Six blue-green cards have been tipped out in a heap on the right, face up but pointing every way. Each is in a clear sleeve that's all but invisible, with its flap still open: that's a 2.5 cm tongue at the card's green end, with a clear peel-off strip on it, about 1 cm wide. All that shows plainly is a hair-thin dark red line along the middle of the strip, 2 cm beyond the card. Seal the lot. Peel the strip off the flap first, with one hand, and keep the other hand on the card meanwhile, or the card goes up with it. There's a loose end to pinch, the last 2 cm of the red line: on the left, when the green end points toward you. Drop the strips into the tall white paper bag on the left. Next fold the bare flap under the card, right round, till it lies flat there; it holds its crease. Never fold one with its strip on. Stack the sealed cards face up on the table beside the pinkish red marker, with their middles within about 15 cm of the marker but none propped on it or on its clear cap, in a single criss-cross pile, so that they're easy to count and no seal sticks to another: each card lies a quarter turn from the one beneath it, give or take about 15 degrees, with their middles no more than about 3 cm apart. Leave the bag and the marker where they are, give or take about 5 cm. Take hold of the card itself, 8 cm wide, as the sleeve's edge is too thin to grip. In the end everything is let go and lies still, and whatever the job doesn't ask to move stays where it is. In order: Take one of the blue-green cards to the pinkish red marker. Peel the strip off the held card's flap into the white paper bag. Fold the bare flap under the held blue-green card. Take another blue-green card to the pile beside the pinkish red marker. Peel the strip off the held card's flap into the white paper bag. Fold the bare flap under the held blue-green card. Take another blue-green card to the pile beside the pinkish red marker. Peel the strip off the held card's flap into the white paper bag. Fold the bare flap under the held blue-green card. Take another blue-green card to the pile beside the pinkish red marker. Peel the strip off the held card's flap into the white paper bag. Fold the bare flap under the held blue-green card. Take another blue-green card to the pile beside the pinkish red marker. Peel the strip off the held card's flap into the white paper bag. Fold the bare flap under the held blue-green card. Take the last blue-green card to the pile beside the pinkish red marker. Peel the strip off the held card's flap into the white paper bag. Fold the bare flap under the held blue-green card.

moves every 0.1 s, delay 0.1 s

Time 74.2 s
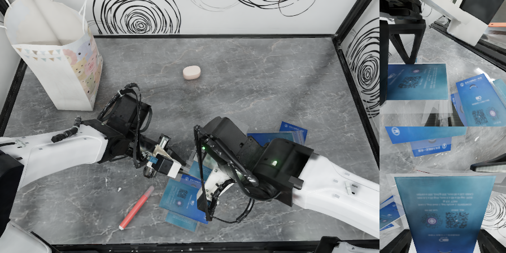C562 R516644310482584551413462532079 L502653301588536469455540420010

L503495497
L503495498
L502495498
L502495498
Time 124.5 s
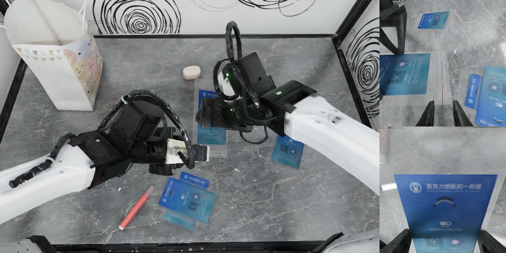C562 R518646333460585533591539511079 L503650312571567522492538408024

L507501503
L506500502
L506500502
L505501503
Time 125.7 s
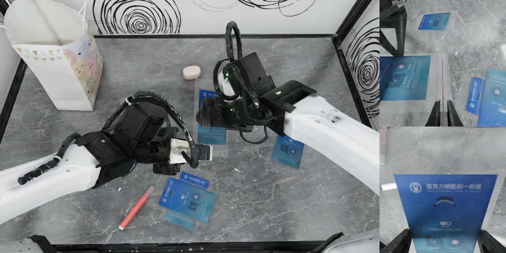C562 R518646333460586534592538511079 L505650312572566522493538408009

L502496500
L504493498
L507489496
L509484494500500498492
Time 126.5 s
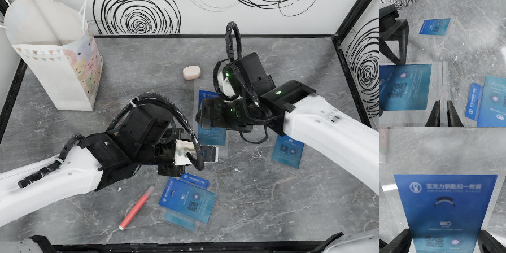C562 R518646333459585532591539511079 L508646310575563521494538408010

L506450475500512472492
L504460477499512475492
L503469481498511479492
L503478487498508486492
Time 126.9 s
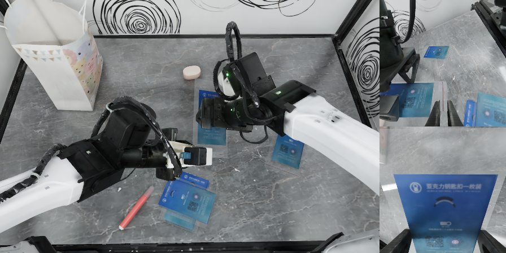C562 R518646333460586533592539511079 L510635304589543514495540408010

L501486490499505491492
L500489493500503495492
L498492494500503497492
L497494494499502498492
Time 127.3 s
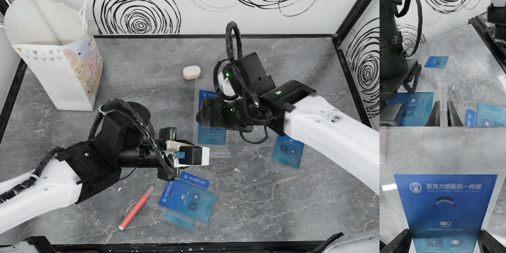C562 R518646333460586533592539511079 L511632303592538511495540408010

L497495494
L497497496
L498500498
L498503499
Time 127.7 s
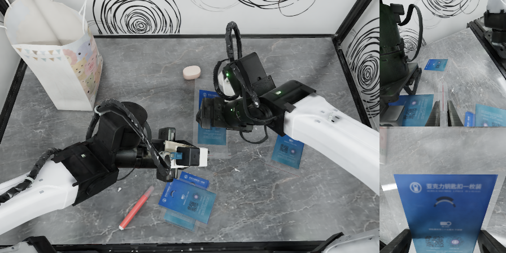C562 R518646333460586533592539511079 L511630302593535509494540408010

L499503500
L499502500
hold
hold
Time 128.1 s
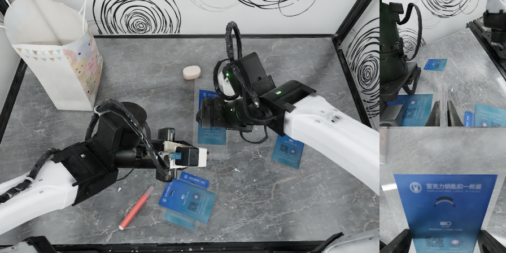C562 R518646333460585533592539511079 L510631302593536509494539408010

L500506502
L500511504
L501523509
L503532513
L503538516
L502536517503501499492
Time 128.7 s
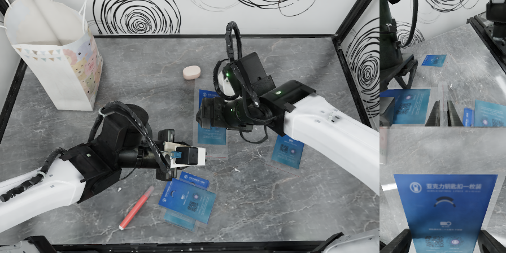C562 R518646333460585533592539511079 L510641305592539509494535406010

L501527516505502497492
L499521514506502497492
L498516512506502497492
L497514510505503497492
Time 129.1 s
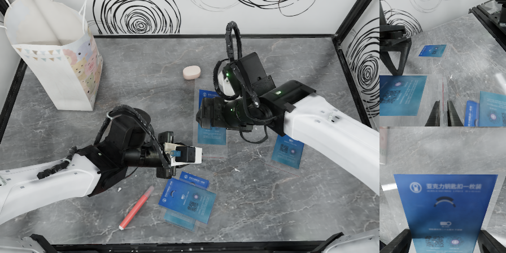C562 R518646333460585533592539511079 L508650309592539510495535407010

L496515509505503498492
L496516508504502498492
L497515507503502499492
L497512508503502499492
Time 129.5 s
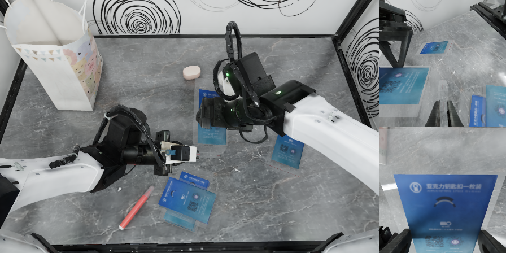C562 R518646333460585533592539511079 L506655312592537510495536407010

L499506511503502499492
L501501514503502499492
L503496516503502499492
L505492519504502499492
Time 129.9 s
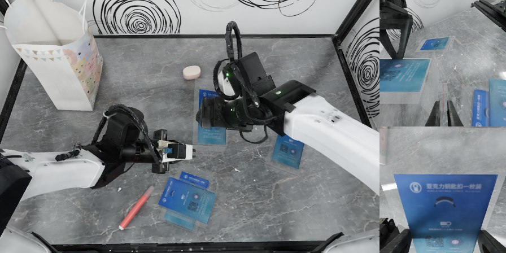C562 R518646333460585533592539511079 L505656315592537510495537407010

L506491517503502500492
L506493514
L506494508
L506493504
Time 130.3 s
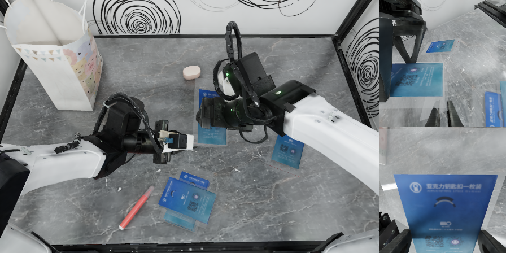C562 R518646333460585533592539511079 L506652319593536510495538408010

L506494502
L506493501
L505493501
L505493502
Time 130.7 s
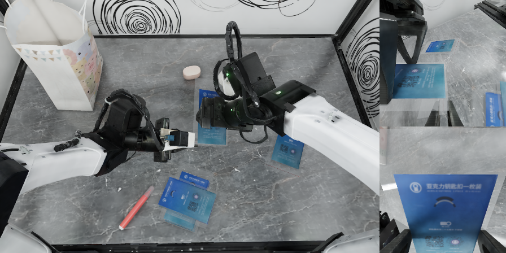C562 R518646333460585533592539511079 L506653319592537509495537407010

L505492502503501499491
L505492503503501499491
L505492503503501499491
L505492503503501499491
L504493502503501499491
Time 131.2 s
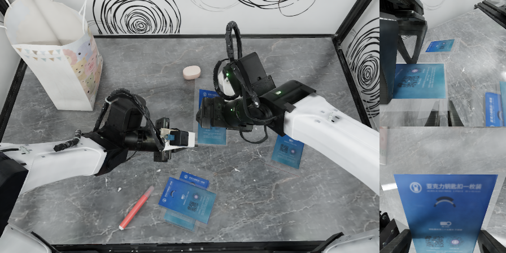C562 R518646333460585533592539511079 L506652320592537509495537407010

L503495501
L502497500
L502497500
L502497500
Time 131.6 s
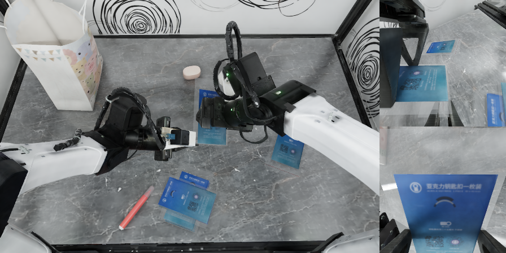C562 R518646333460585533592538511079 L507652320593537509494538408010

L502497501
L502497501
L501497501
L501497501
L501498500
L501497500
L501498500
L501498500
L501498500
L501498500
L501498500
L501498500
L501498500
L500498500
L497497500501498499491
L493496500501496499491
L481493499500490500491
L471490497500484499491
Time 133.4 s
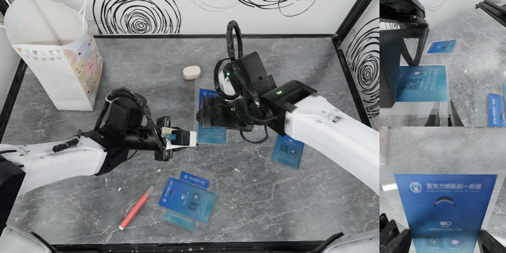C562 R517646333458585533591540511079 L506651320592537512496539408010

R503502500 L460483502498475499491
R508504502500502496490 L454478510497469498491
R510505502500502495490 L450471532494465498491
R508505501500501496490 L449470549490464498491
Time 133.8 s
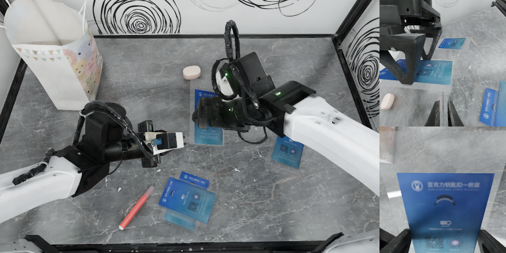C562 R517645333458585533591540511079 L495641320587534535520542411010

R498507494497501498490 L447473557485465498491
R490509488494501500490 L442484560479464500491
R480518473487505499490 L435492553475464500491
R471526460481508498490 L431493546474465499491
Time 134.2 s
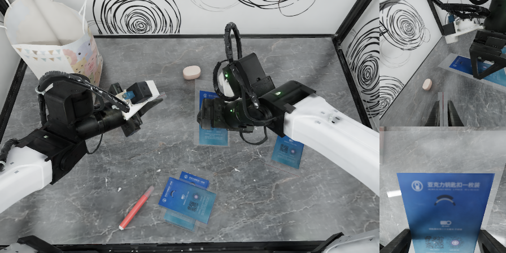C562 R518648331464587532593536508079 L481621339575528560550537421010

R467531447477512496490 L426491537475465498491
R469532443476516495490 L423490530475465496491
R474529441477520492490 L420488520476465495491
R478528439479522490490 L418488514477465493491
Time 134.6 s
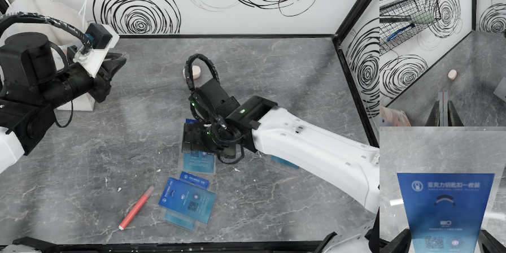C562 R508659313474595515596527494079 L460606352555531578575524438010

R483526439482523487490 L417489505477465492491
R487524439484524485490 L417489498478464491491
R493521450488522486490 L421492494479465491491
R497519461491520488490 L426495492480467490491
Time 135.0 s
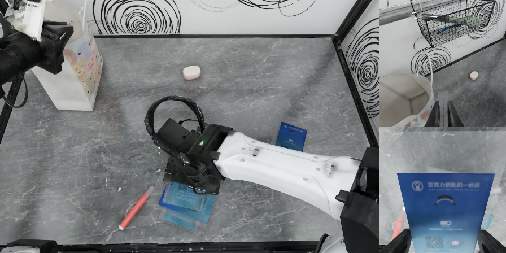C562 R502668294490599503597510477079 L437590355531534589592513464010

R500516477495515492490 L440508505480472492491
R500515488497511496490 L452521521481476493491
R500512493498508498490 L466539541481481495491
R500513495498505499490 L472551551481484496491
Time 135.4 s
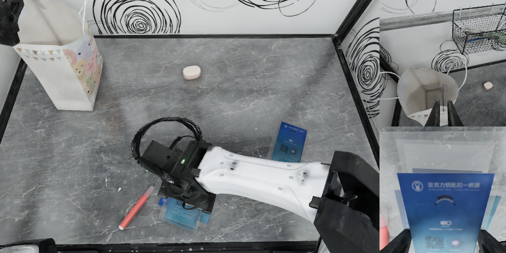C562 R502672290497600501594503467079 L424581360514536592598505483010

R499511494498504500490 L476552553483486497491
R499510494498503500490 L479545551486487498491
R499506494498502500490 L483537539489488499491
R498505494498502500490 L484533529491490500491
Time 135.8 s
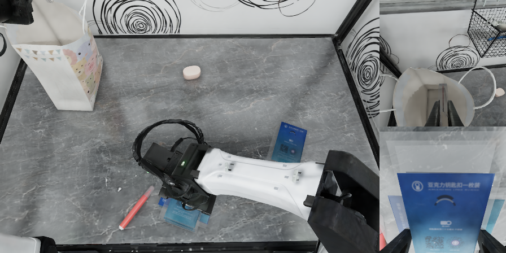C562 R502674290497600501594503465079 L421589377508544590600501491010

R499504494497502500490 L485530515491491500491
R499504494497502499490 L486526508492493500491
R500504494497501499490 L487525505493494500491
R499503494 L488525504492494500491
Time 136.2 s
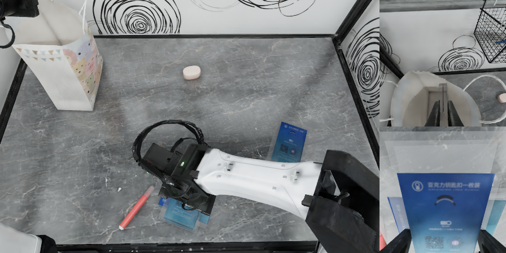C562 R502675290497600501593503464079 L420590379505544590600501493010

R499500495498501500514 L489526504492495500491
R499499496498500501514 L489526504492495500491
R500499498499500500511 L490525503492496500491
L492520501494496500491
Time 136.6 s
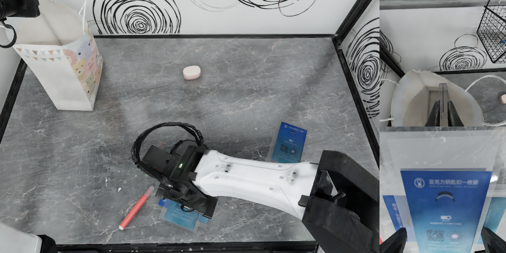C562 R502675288497600499593502463091 L419594381503547588600501496010

L495513499496498500491
L497505498
L498504498499500500515
L499504498499500500515
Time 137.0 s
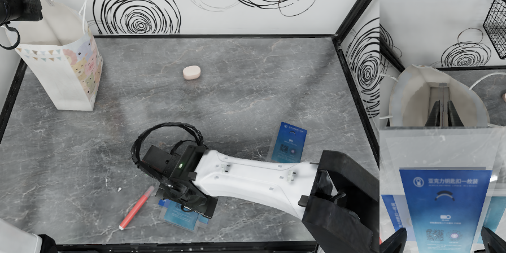C562 R502675288497600499593502463091 L418596381502549587600501497011

L499503499499500500513
L500502499
hold
hold
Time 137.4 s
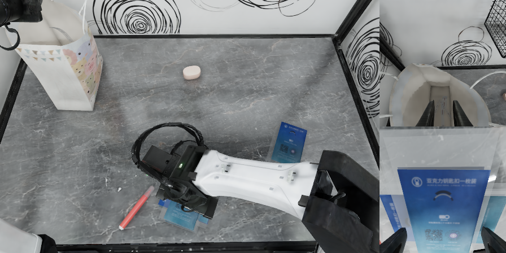C562 R502675288498600499593502463091 L418597380501550587600501498024

hold
hold
hold
hold
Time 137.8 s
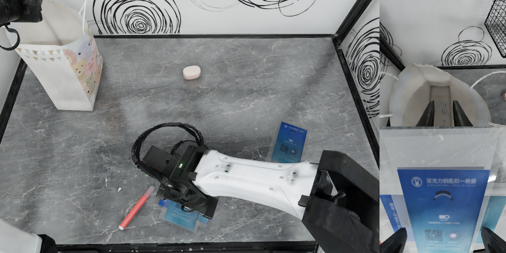C562 R502675288498600499593502463091 L418597380501550586600501498024

hold
R500495500 L501497491
R500490500 L502494483501502500500
R503480502 L505488462502505500500
R504471504 L507475444504507500500
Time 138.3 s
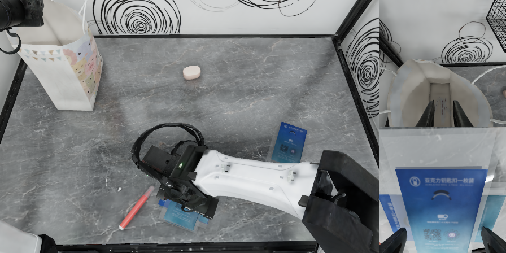C562 R503674288499600498593500463091 L418600377502553585600501498024

R514469517 L514469433506510500500
R523471530 L521471432507513501500
R538481546501501500500 L536492447504519504500
R547489555 L547512463501524506500
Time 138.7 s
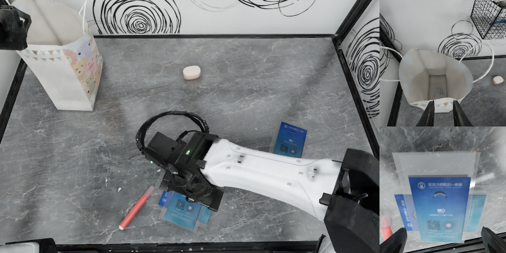C562 R508667295498600499592501461091 L421592355508548588599502489024

R554494556 L561529481498529509500
R557495555501495500500 L571536490497533512500
R560495549502494500500 L574532491500535513500
R563496544502493499500 L572527490503535513500
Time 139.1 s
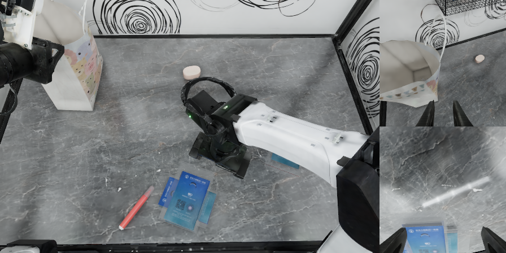C562 R527667314499600498590500456091 L440605348528556578591509460024

R567496538501493499500 L570528486505535512500
R571497533501493499500 L569530483505535512500
R574497527501493499500 L567530477506535511500
R575498522501493499500 L566529473507535511500
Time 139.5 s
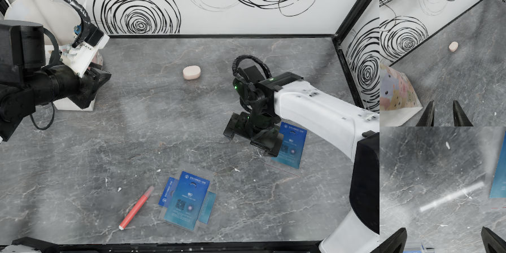C562 R550667326499600497589500455091 L461617341546561564570519431024

R573499515501493499500 L563529467507535510500
R571501509500492499500 L561529464508536509500
R554506504500492499500 L557529459508536508500
R539511501500492499500 L554530455508536507500
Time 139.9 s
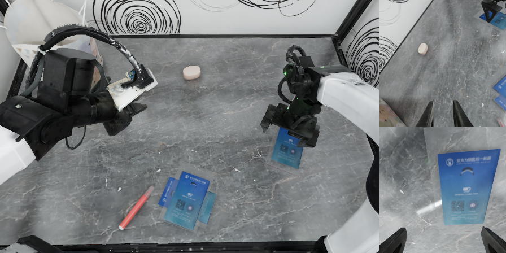C562 R574667330499600497589500454091 L479629328559566547539528412024

R520513499500493499500 L549528453508536506500
R508515499500494499500 L546526452508535505500
R504513500500496499500 L536519462507528503500
R504510501 L528513470506522501500
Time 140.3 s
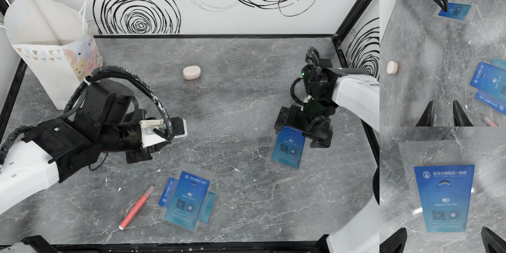C562 R578669330499600497591499458091 L492640313566570529505534406024

R503508501 L517504485505514499500
R503507500 L511499493503509498500
R503507499 L509497496502506498500
R503507499 L508497496501505498500
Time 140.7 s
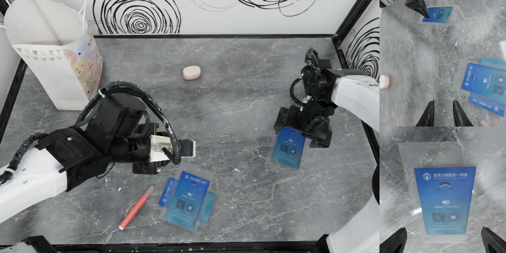C562 R578670330500600498591499459091 L494642310567570525497537407024

R503506499 L508497497501504497500
R502503500 L508497496501504497500
L507497497500503498500
L504499497
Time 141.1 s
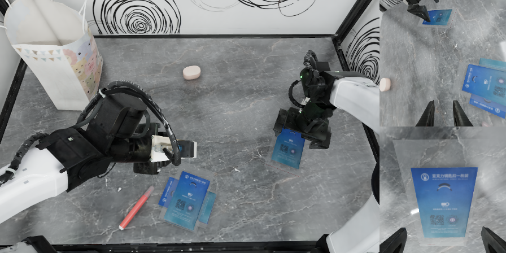C562 R578671330500600497592499460091 L496641310569568524495538408024

L502500498
hold
hold
hold
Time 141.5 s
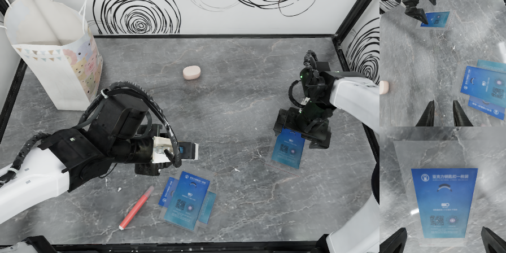C562 R578671330500600497592499460091 L496641309569568523494537407024

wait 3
R500505500
R501510501
R501516502501500500500
R500519503
R500518504
R500514506
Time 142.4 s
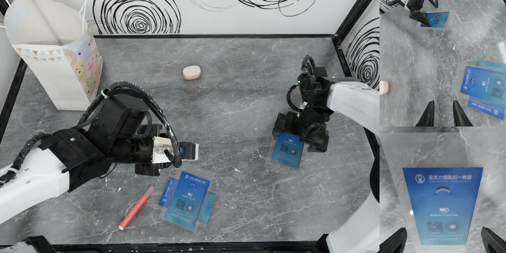C562 R578677329500600496592498460091 L496641309569568523494537407024

R500510506
R500507505
R500505504
R500503503
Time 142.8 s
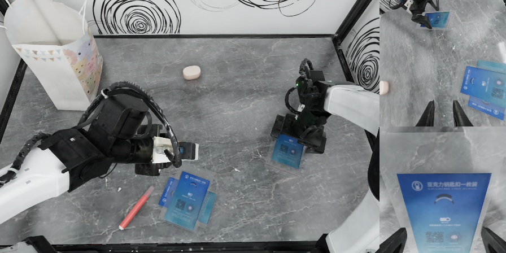C562 R578679330500600498592499460091 L496641309569568523494537407024

R500503502
R500502502
R500502501
hold
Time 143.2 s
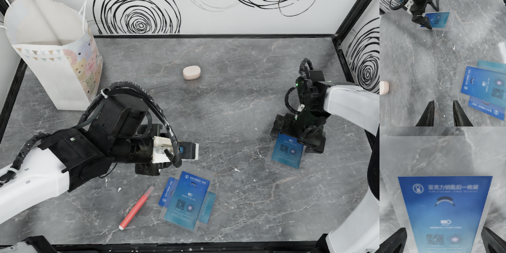C562 R578679330500600498592499460091 L496641309570568523494537407024

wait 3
R500502500
R500503500
R500502500
hold
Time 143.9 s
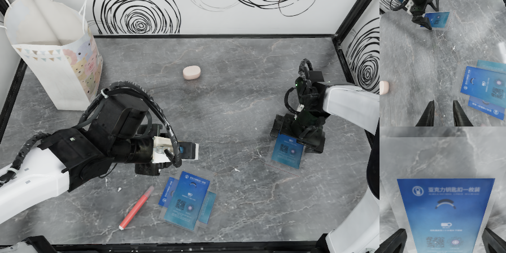C562 R578680330500600498592499461091 L496641309569568523494537407024

hold
hold
R500500500500500501474
R500500500500500501474
R500500500500500501486
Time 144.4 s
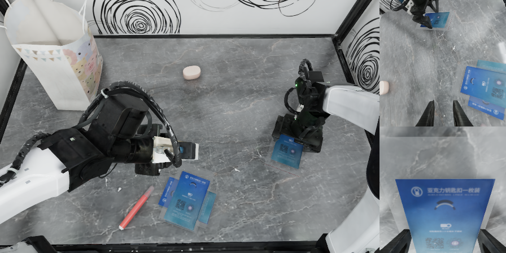C562 R578680330500600498592499461079 L496641309569568523494537407024

R499500500500500501487
R499500500500500501487
R499500500500500501487
R499496500
R499492499
R498482500
R496472501501500500490
R485463507505497501490
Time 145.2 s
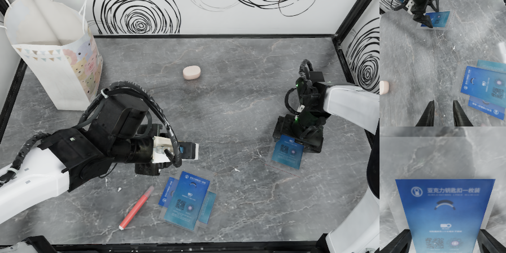C562 R578679329500600496592498461079 L496641309569568523494537407024

R473457514510495502490
R455456519514491505490
R440458521517489507490
R433460519518488509490
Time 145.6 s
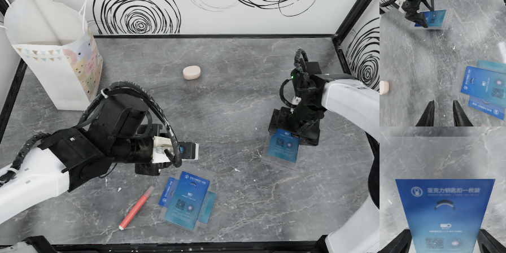C562 R568670333498600505595504470079 L496641309569568523494537407024

R431460518519489511490
R431457517520490513490
R430454516521490514490
R429451511520489515490
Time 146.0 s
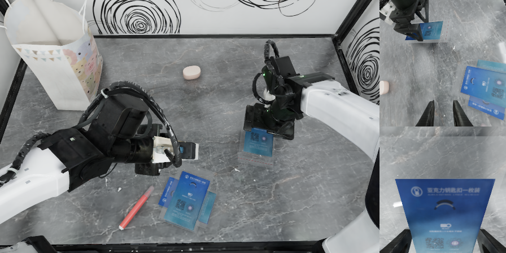C562 R548664334487598516598515486079 L496641309569568523494537407024

R427449507519489516490
R431448503518490517490
R434448500517490517490
R448454500514493515490
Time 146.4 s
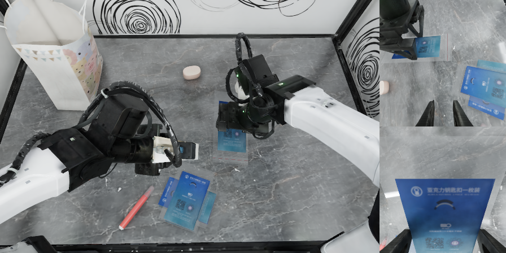C562 R528656333474593525596526503079 L496641309569568523494537407024

R459459502512495513490
R474466506510499511490
R483471508509500509490
R487472508508501507490
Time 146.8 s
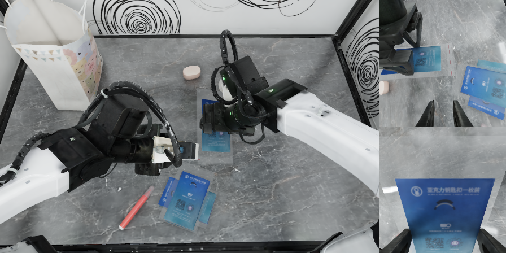C562 R520652332467590527594532509079 L496641309569568523494537407024

R489474507507501507490
R490475507507501506490
R490475507507501506490
R490477506506500505490
